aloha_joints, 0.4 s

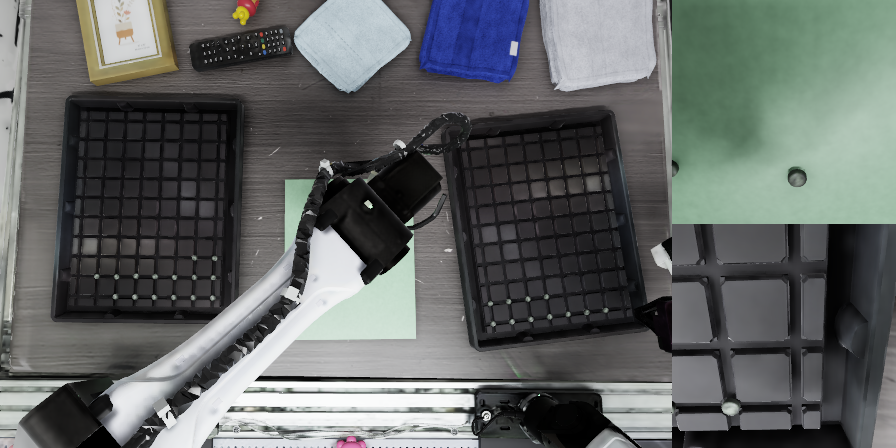R joints -39 81 51 -61 0 -45, 167 -444 68, -2 1 -100, 9 -100 -1, 7. L joints -48 123 99 -66 1 -18, 276 1 55, -1 1 -100, -48 -88 0, 19. Camera 259 27 609, 7 -1 -100, 1 -100 1
[-0.837, 2.146, 1.731, -1.155, 0.014, -0.314, 0.21, -0.684, 1.411, 0.890, -1.064, 0.001, -0.778, 0.07]

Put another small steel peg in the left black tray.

[-0.841, 2.160, 1.706, -1.118, 0.009, -0.310, 0.22, -0.697, 1.423, 0.859, -1.006, -0.003, -0.815, 0.00]
